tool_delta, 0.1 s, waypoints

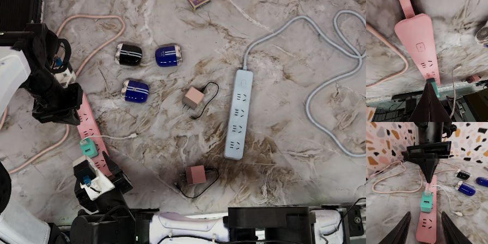R -197 730 85, -48 36 80, 86 -1 52, 57. L -248 738 189, 22 93 -28, 97 -18 18, 0. Camera 813, 1 97 24, 100 -1 0

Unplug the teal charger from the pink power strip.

R497500500499499499501 L500500501501500501500
